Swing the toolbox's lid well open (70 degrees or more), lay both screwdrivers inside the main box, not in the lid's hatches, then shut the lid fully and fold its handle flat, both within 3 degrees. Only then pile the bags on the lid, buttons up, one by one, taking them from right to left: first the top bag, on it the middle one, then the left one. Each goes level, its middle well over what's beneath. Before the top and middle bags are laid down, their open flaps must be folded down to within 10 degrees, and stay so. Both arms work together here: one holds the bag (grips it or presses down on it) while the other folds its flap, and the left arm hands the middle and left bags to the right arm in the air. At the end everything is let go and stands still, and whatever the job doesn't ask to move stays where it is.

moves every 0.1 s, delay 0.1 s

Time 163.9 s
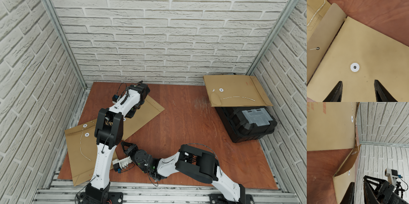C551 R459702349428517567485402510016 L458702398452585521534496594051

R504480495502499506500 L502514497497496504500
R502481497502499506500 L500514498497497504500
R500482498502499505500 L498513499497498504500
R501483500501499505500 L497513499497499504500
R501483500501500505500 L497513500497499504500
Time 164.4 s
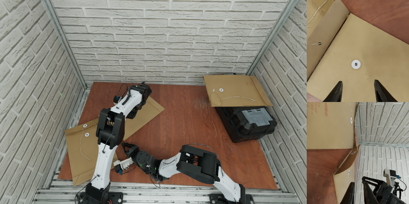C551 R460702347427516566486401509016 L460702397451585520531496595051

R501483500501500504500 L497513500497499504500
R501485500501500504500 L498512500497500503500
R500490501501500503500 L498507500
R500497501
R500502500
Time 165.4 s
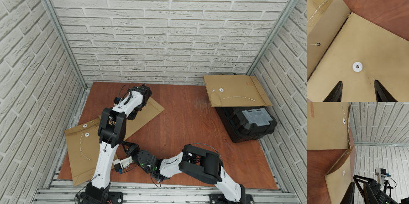C551 R460697347426512566491401508016 L459706397448584517530499595051

R500502501
R500503501
R500503501
R500502501
R500502501
R500502501
R500502500
R500502500
R500502500
R500502500
R500502500
R500502500 L496510501
R500502500 L491520502
R500502500 L492520502
R500502500 L491522502
L491521506
R500502500 L490523504
L492522504
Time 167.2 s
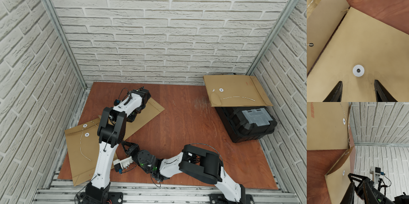C551 R460697347426512566491401508016 L457712397448584517531500595051

L494520503
L495519502
L495517501
L495517500
L495519499
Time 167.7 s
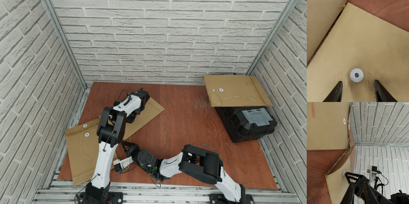C551 R460697347426512566491401508016 L456716398449584519532498595051

L495521498
L495523498
L495520498
L494516498
L494513497
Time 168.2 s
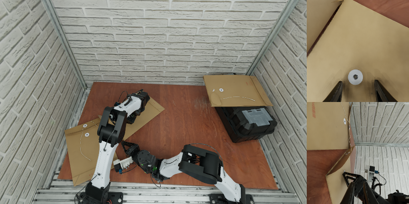C551 R460697347426512566490401508016 L457719398449584519532498595051

L494512497
L494512497
L494511497
L495510498
L496509498
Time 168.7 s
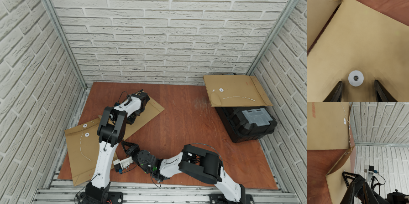C551 R460697347426512566490401508016 L456719398449584519532498595051

L497509498
L497509498
L497509498
L496501498
L495494497
L493496497
L491498497
L494499497
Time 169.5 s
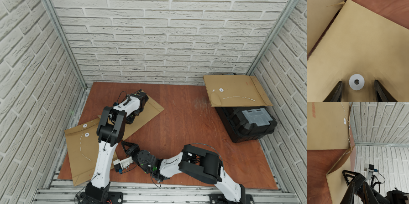C551 R460697347426512566490401508016 L454719398448583518531498595051

L497502496
L498504496
L498507496
L499508496
L499508496498499498500
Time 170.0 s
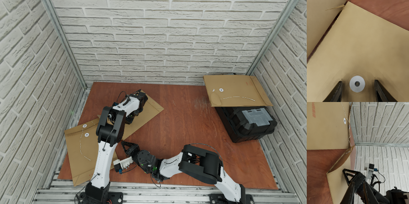C551 R460697347426512566490401508016 L453719399447582519532498595051

L500508496498499497500
L500508496498499497500
L500508496498499497500
L500508495498499497500
L500508495498499497500
L500508495497499497500
L501508495497498497500
L501508495498498497500
